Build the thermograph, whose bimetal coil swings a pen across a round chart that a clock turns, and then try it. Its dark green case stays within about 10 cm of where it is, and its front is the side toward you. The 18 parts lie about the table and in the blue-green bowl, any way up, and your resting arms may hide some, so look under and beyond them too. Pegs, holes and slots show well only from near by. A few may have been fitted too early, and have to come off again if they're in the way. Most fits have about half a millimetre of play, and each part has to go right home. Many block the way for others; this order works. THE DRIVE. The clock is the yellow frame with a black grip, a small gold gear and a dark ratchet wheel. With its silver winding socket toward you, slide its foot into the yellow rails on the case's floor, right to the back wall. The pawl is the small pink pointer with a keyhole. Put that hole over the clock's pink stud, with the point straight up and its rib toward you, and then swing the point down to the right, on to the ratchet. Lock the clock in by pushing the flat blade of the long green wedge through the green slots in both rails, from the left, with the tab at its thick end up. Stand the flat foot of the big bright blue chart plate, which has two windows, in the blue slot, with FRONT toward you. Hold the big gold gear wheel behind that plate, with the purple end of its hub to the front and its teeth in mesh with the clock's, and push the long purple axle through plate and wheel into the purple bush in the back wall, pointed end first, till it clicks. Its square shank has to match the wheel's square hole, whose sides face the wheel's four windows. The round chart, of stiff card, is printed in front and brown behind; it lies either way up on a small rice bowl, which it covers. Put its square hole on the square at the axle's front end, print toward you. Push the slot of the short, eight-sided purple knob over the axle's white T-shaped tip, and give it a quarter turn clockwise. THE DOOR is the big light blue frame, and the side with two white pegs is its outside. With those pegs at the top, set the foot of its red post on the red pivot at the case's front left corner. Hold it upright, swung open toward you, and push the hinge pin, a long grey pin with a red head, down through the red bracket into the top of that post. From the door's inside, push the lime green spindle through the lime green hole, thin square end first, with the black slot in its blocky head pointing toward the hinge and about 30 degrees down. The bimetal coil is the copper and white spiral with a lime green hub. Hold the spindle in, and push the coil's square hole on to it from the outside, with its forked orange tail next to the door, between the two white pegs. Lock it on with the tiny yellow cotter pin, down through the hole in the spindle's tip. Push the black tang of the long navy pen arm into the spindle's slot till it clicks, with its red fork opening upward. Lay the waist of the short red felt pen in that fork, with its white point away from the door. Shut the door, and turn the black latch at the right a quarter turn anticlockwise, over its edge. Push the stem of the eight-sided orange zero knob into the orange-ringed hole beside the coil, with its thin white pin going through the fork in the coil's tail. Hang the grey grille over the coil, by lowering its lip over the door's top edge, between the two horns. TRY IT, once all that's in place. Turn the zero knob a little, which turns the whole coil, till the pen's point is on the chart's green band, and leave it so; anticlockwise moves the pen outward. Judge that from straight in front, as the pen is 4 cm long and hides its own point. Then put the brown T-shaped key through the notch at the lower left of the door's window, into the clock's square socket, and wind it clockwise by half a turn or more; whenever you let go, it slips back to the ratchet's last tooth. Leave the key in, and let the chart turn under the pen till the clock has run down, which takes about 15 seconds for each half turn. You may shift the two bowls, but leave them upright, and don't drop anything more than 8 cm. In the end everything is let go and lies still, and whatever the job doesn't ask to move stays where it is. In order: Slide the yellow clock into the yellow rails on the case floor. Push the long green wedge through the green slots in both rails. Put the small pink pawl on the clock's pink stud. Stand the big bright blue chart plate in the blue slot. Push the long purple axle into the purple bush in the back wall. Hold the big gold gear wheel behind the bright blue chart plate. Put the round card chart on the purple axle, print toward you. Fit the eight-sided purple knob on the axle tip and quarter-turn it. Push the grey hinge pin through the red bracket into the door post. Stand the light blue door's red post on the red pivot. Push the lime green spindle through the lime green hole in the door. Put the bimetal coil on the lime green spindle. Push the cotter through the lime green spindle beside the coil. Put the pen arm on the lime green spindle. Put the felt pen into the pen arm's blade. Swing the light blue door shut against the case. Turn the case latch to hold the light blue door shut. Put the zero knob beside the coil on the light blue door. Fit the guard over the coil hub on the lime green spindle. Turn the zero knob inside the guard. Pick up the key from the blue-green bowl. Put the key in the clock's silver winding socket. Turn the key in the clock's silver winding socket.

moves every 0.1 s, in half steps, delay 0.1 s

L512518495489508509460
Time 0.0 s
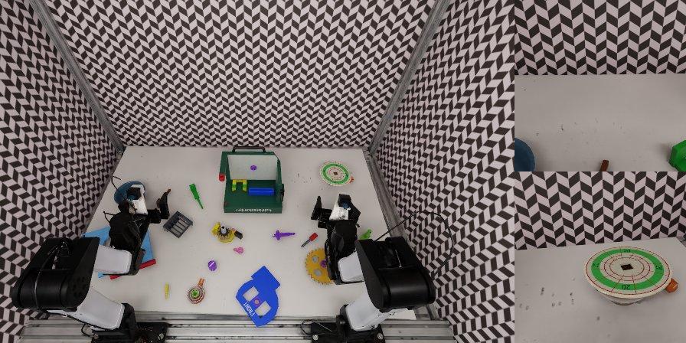C550 R562683373511510599599502489094 L409682374498511599600502502093

L523536490477516520460
L534538484471522528467
L540530482472526532487
L547518481476530534494
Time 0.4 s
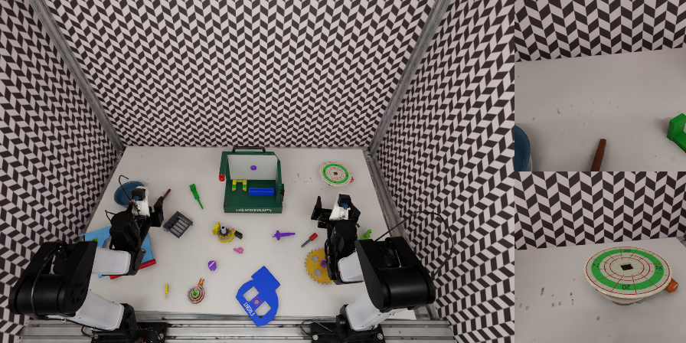C550 R562683373511510599599502489094 L411686373502521598599510496046

L548518482475532535500
L549512484475534535500
L548506485476534537500
L548506485476534537500
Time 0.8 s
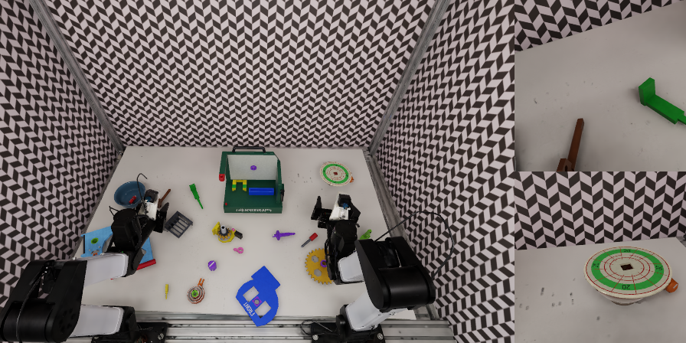C550 R562683373511510599599502489094 L417688369512533594595524480043

L548510482476534537500
L547510481475534538500
L544508478476534537500
L544504478476534537500
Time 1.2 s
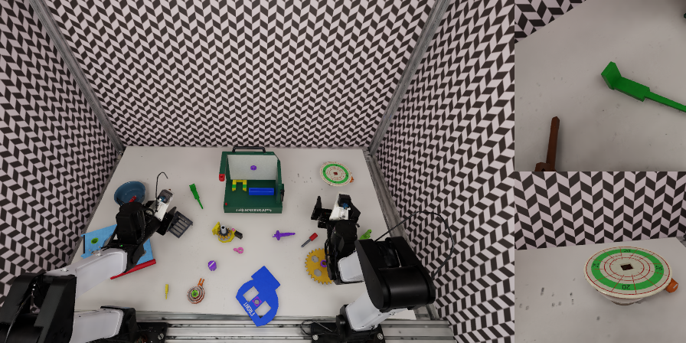C550 R562683373511510599599502489094 L424689367519546587585537462043

L543502479476532537500
L543502479476532537500
L539502477476530537500
L534504476477530538500
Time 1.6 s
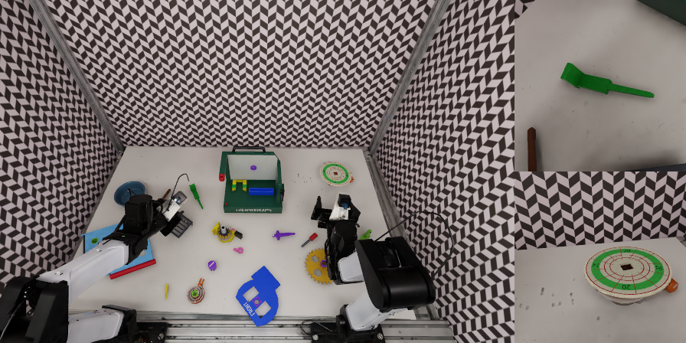C550 R562683373511510599599502489094 L432689365525558577570545444043

L533506477476528537500
L533510477475528538500
L533512477473528539500
L532512475473528539500
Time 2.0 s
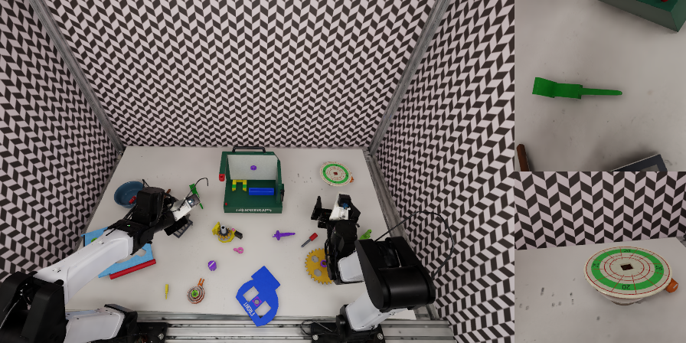C550 R562683373511510599599502489094 L439688363526570567551549430043

L529510475473528539500
L527510474473528539500
L527510474473528539500
L528510471473528539500
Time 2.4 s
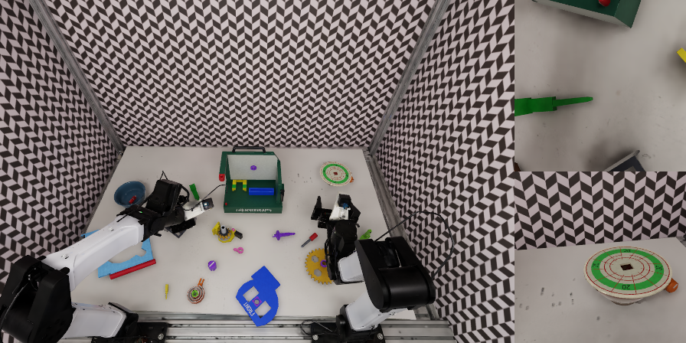C550 R562683373511510599599502489094 L446689361522581555531548418043

L525508471473528539500
L525506471473528539500
L523506469474528541500
L523506469473528542500
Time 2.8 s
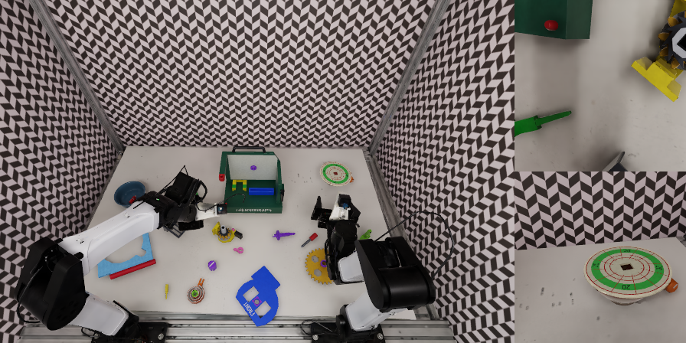C550 R562683373511510599599502489094 L453689358515589543509542410043

L521508466472528540500
L518506469470528542500
L517506467470528542500
L517504464471530543500
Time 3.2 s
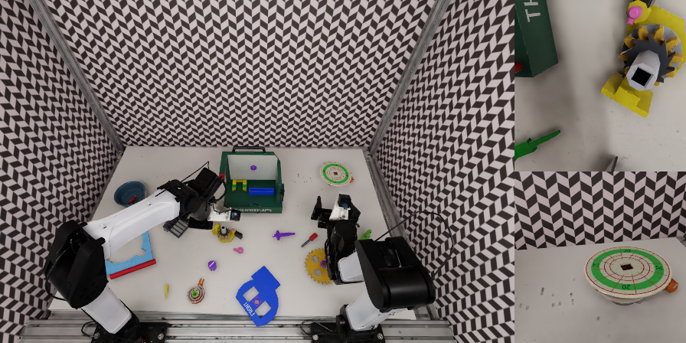C550 R562683373511510599599502489094 L460690356505595531489532406043

L515504463470530545500
L519502467472528540500
L520502475476524537500
L510502478480518528500
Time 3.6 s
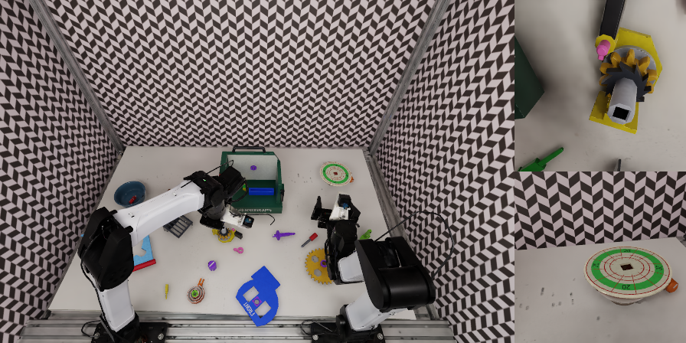C550 R562683373511510599599502489094 L468690355494597522470520407043

L502502475480516528500
L499500474481516527500
L502500477482516529500
L497502476484514524500
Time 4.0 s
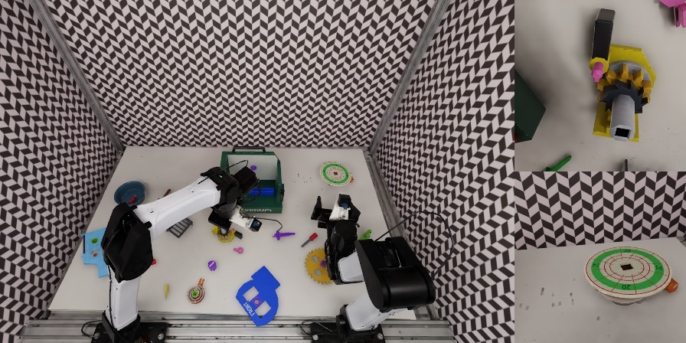C550 R562683373511510599599502489094 L472690355486597518461511409043

L494502478484510522500
L491500481487508519500
L495498485489508518500
L500500484487508516500
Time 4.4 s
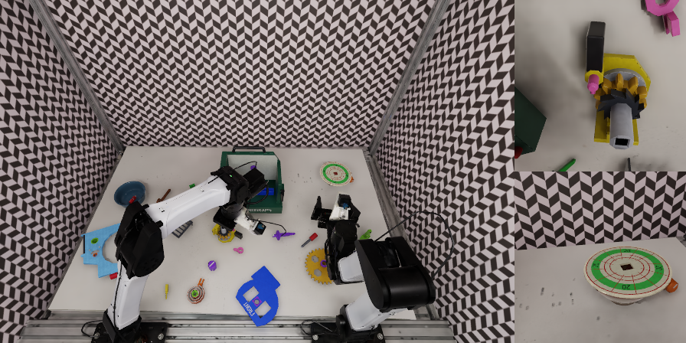C550 R562683373511510599599502489094 L475690354482597516456506411043

L494502484489506515500
L488502484491504513500
L481502482491502513500
L483500483491502511500
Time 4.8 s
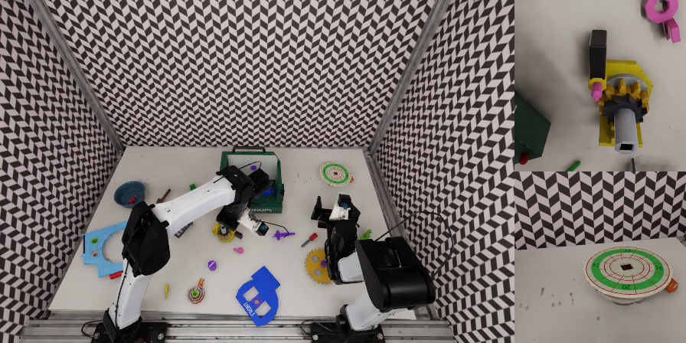C550 R562683373511510599599502489094 L476691354480597515454504412043

L484500485491502511500
L485500486492502509500
L487500488494502508500
L491502489495502507500
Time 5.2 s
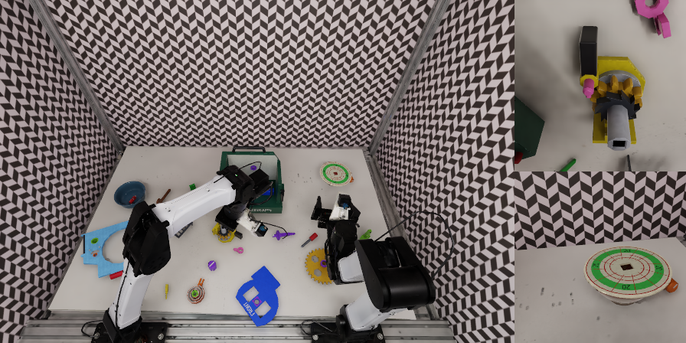C550 R562683373511510599599502489094 L475690353478597513453501412043

L495500494
L497500497
hold
hold
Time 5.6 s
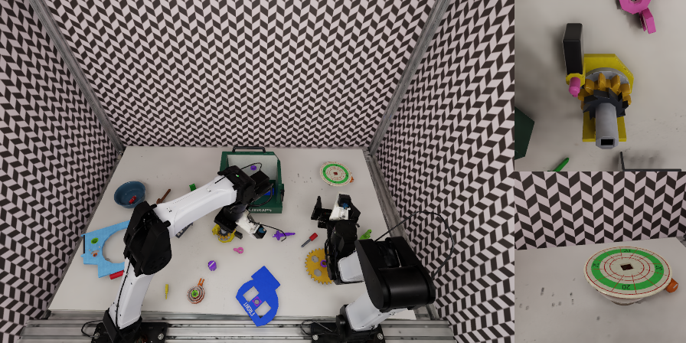C550 R562683373511510599599502489094 L474691352475596511452498412043

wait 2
L495520510503502495500
L490536516505504490500
L491536513505504490500
L490520516506502489500
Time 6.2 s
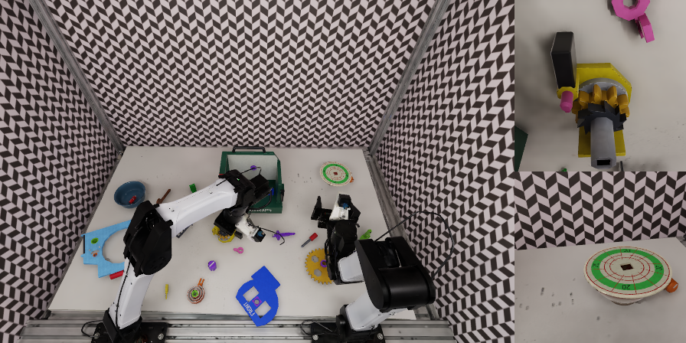C550 R562683373511510599599502489094 L473696351474596510451496413043

L494504518509500487500
L495498512509500489500
L494500508506500492500
L495502510506498492500
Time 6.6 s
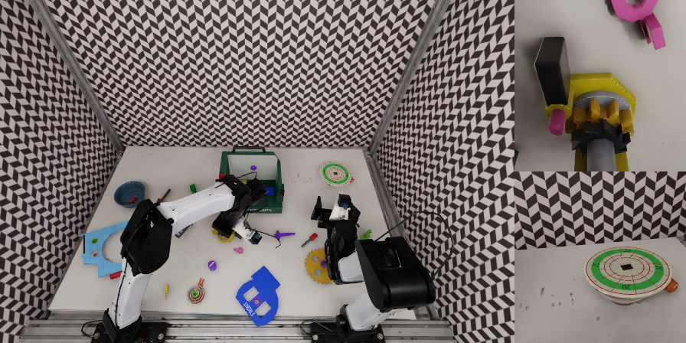C550 R562683373511510599599502489094 L471701352475596511449497414043

L494502508506498492500
L494498508505498493500
L494496508505498493500
L494496508505498493500
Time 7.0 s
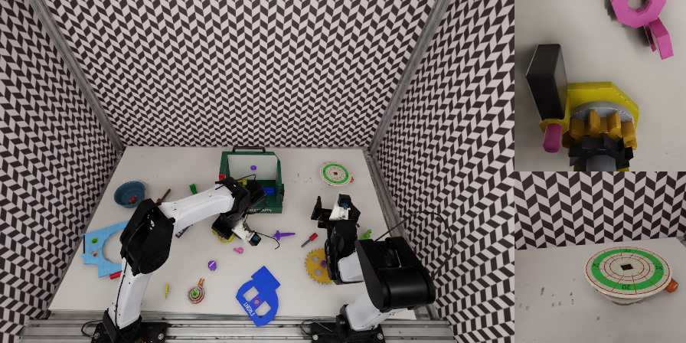C550 R562683373511510599599502489094 L471703353475596511449497414043

L491502505503498495500
L490504504503498495500
L491500505503498495500
L494494505503498495500
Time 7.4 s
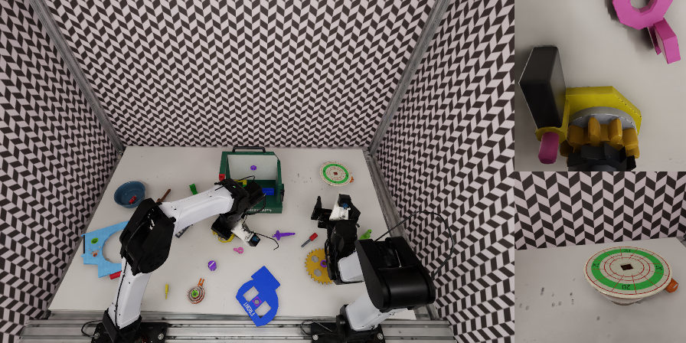C550 R562683373511510599599502489094 L470705353475596511449497414043

L497488505505496493500
L497488505505496493500
L495488504503496495500
L495488504503496495500
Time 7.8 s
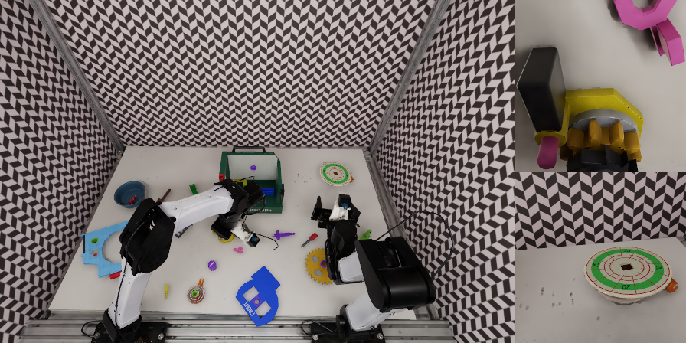C550 R562683373511510599599502489094 L470706353476596511449497414043

L497488503503498495500
L498488501
L501492502
hold
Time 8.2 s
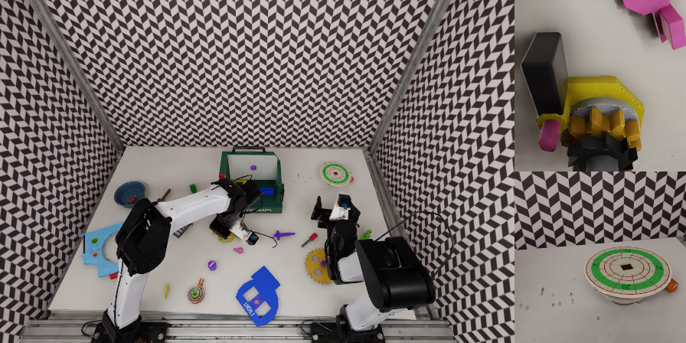C550 R562683373511510599599502489094 L469704354477596513450500413043

hold
hold
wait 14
L499502498500500500460
L500502500500500500460
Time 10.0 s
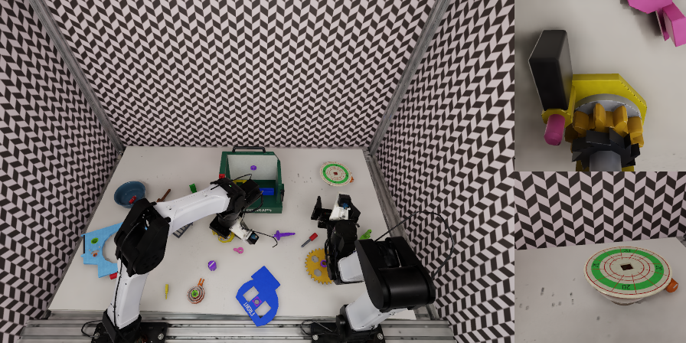C550 R562683373511510599599502489094 L469704354478597513450500413032

L500502500498500501479
L500502500500500500485
L500502500500500500485
L500502500500500500485
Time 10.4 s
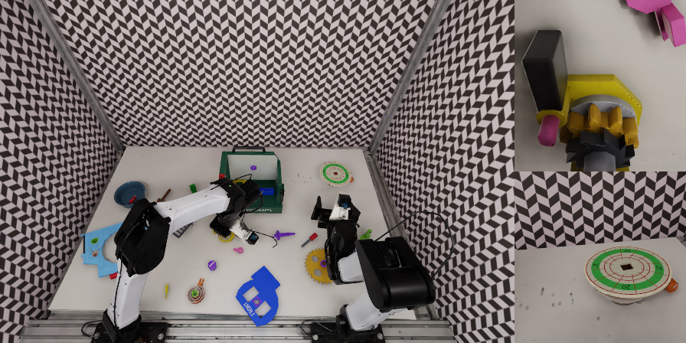C550 R562683373511510599599502489094 L469704354478597513450500413015

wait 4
R479514494492496512460 L508472503503494495490
R458530488483490526460 L515444508506490489490
R461528489484490524460 L515444508506490489490
R446520486485486529465 L517438514514482480490
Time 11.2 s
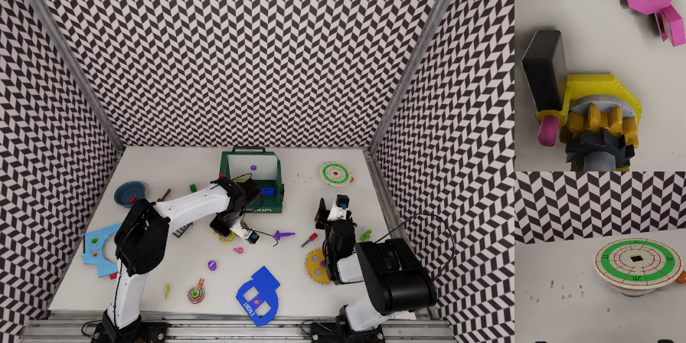C550 R559685372507514599599506492050 L470702354479597513451501413015

R430516484486482533475 L515440514518474471490
R440510486490486528492 L512444514517476474490
R436506487489484530500 L513444518521472469490
R430506486488484532500 L516452518524468466490
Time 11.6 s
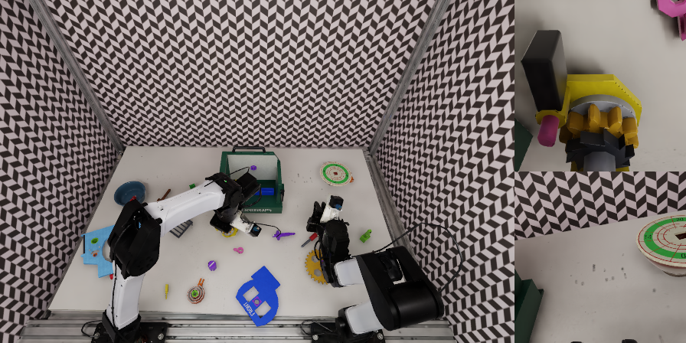C550 R550686370497519598598519500020 L472698356486598516460509409016

R441502490491486526500 L515462514519474473490
R436496490492484531500 L516458518521472469490
R430494492492482533500 L521454524525470465490
R438488496495484528500 L517456520523474469490
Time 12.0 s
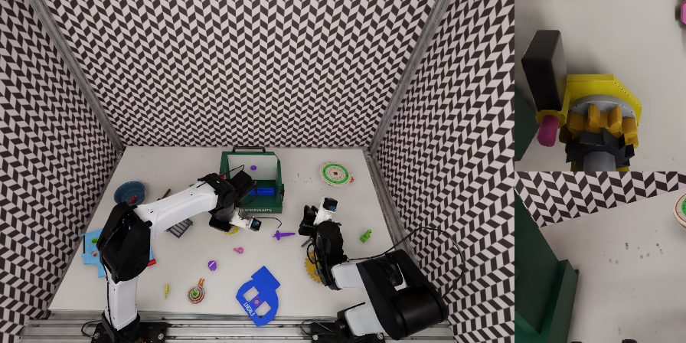C550 R541688367486524596595531506020 L472696356494598520472518406016

R431484496496484532500 L520450523525472465490
R424482495495482536500 L524448527527468461490
R436484497495484531500 L521454524524474466490
R431486496493482532500 L522448529525470465490
